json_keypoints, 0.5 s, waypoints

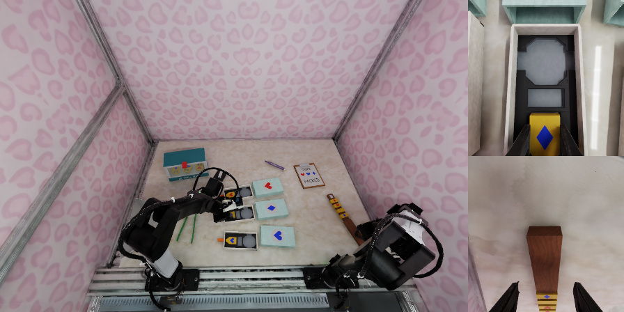R 153 -473 59, 20 5 -98, -26 97 0, 52. L 255 82 24, 7 -56 -83, -99 -12 0, 28. Camera -112 66 893, 64 0 -77, -1 -100 0
{"right": {"points": [128.8, -479.3, 176.4, 161.9, -507.8, 59.0, 143.5, -438.4, 58.9]}, "left": {"points": [247.0, 148.9, 123.2, 231.3, 79.2, 24.0, 278.6, 85.1, 23.8]}}

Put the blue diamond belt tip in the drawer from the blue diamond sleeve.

{"right": {"points": [128.4, -479.1, 177.2, 162.0, -507.1, 59.9, 143.1, -438.4, 59.7]}, "left": {"points": [247.3, 149.6, 126.8, 245.0, 80.9, 27.9, 264.9, 83.4, 27.8]}}
